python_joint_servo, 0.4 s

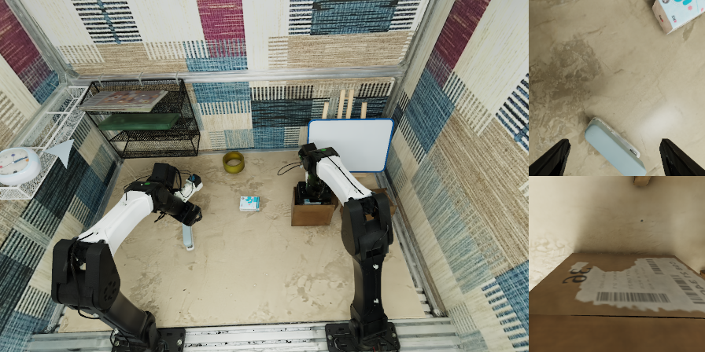R joints 14 120 104 -72 0 15, 403 -204 89, 3 0 -100, -1 -100 0, 63. L joints -9 94 72 -47 11 25, 368 215 114, 30 -25 -92, -58 -81 3, 77. Camera -108 -48 901, 62 1 -79, -2 -100 -3
right.servo_j([0.249, 2.088, 1.821, -1.250, 0.004, 0.257])
right.gripper.move(0.063)
left.servo_j([-0.151, 1.639, 1.265, -0.821, 0.199, 0.435])
left.gripper.move(0.077)

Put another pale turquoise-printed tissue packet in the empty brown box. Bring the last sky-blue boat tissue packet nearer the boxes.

right.servo_j([0.251, 2.096, 1.770, -1.219, 0.007, 0.275])
right.gripper.move(0.081)
left.servo_j([-0.005, 1.724, 1.350, -0.782, 0.125, 0.287])
left.gripper.move(0.078)
